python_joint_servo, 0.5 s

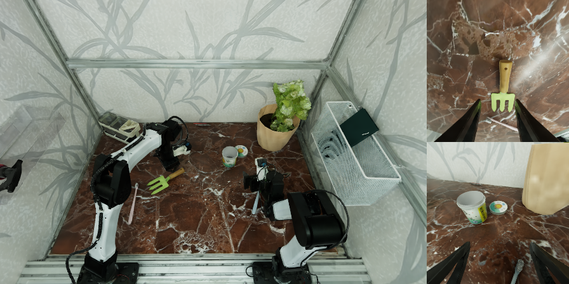R joints 5 93 20 50 -8 -4, 380 -250 78, 90 21 -38, 23 -97 1, 94. L joints -23 129 113 -71 -3 33, 412 130 78, 4 0 -100, -83 -56 -4, 56. Camera -115 -59 887, 64 -1 -77, -1 -100 0
right.servo_j([0.079, 1.623, 0.356, 0.875, -0.137, -0.064])
right.gripper.move(0.094)
left.servo_j([-0.395, 2.249, 1.965, -1.237, -0.049, 0.573])
left.gripper.move(0.056)

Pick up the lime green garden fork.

left.servo_j([-0.393, 2.261, 1.986, -1.289, -0.034, 0.586])
left.gripper.move(0.055)
